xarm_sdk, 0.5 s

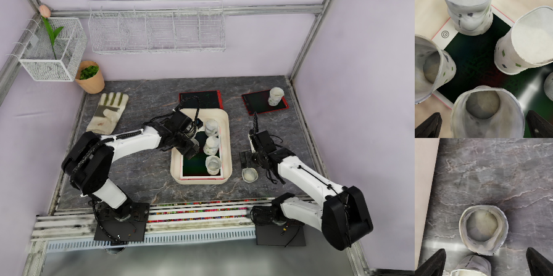R 228 -211 69, 45 9 -89, 21 -98 0, 91. L 274 60 82, 31 -35 -88, -74 -67 0, 88. Camera -171 -7 916, 50 -1 -87, 2 -100 2
right.set_servo_cartesian([227.9, -210.9, 69.4, 179.8, -27.3, 12.3])
right.set_gripper_position(845)
left.set_servo_cartesian([273.9, 59.8, 81.5, 179.7, -28.0, -47.7])
left.set_gripper_position(813)

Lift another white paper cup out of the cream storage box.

right.set_servo_cartesian([231.7, -207.4, 77.0, 180.0, -28.8, 12.1])
right.set_gripper_position(850)
left.set_servo_cartesian([275.7, 56.4, 83.0, 179.9, -28.8, -48.3])
left.set_gripper_position(816)
